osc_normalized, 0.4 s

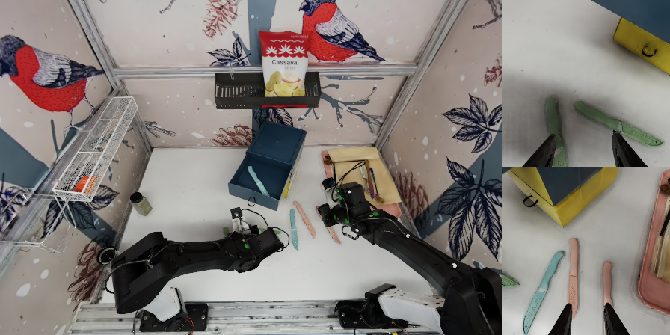R 308 -195 132, 62 22 -76, 33 -95 -1, 33. L 246 97 100, 76 14 -63, 26 -96 10, 51. Camera -125 66 884, 64 0 -77, -1 -100 0

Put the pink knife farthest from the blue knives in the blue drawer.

[-0.052, -0.128, -0.219, -0.012, -0.002, -0.031, 0.11, -0.062, 0.044, -0.096, -0.002, 0.082, 0.161, 0.10]
